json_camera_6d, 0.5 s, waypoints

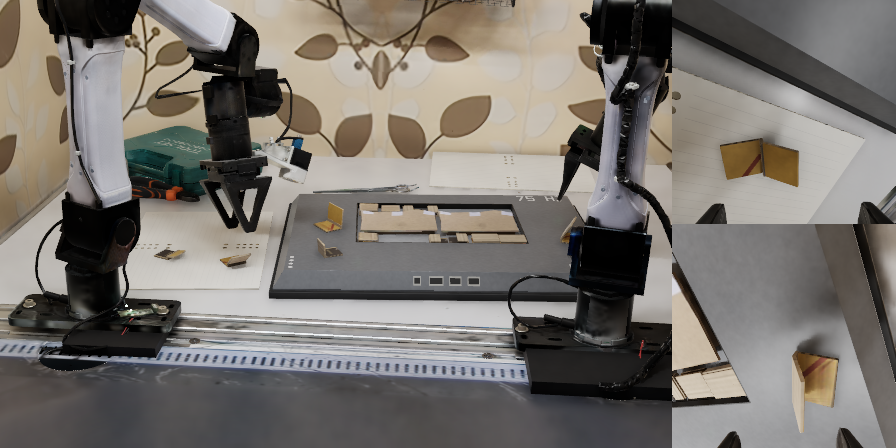R 341 -34 1281, -33 81 48, 84 48 -23, 43. L -134 -4 1279, 11 98 14, 46 8 -89, 63. Camera 534, 0 -93 -37
{"right": {"position": [0.341, -0.034, 1.281], "rotation": [0.421, -0.330, 0.845, 0.844, 0.483, -0.232], "gripper": 0.043}, "left": {"position": [-0.134, -0.004, 1.279], "rotation": [0.883, -0.160, 0.440, 0.456, 0.079, -0.886], "gripper": 0.063}}

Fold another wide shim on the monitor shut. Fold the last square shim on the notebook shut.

{"right": {"position": [0.341, -0.034, 1.281], "rotation": [0.421, -0.330, 0.845, 0.844, 0.484, -0.231], "gripper": 0.044}, "left": {"position": [-0.144, 0.001, 1.280], "rotation": [0.870, -0.174, 0.460, 0.477, 0.069, -0.876], "gripper": 0.063}}
